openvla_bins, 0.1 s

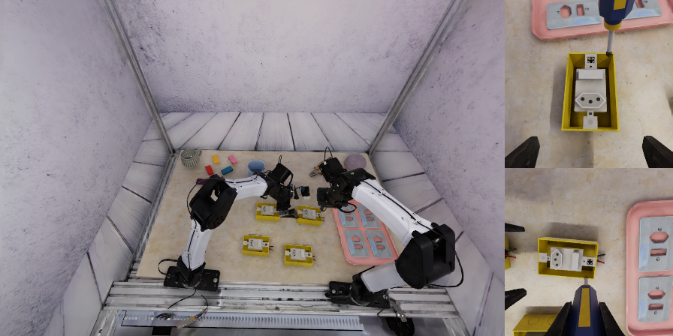R 289 140 838, 1 42 91, 100 5 -3, 22. L 189 168 918, 70 54 47, -14 75 -64, 89. Camera 890, 0 -65 -76

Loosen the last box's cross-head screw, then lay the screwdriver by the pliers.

128 128 128 128 128 128 22 128 128 128 128 128 128 255
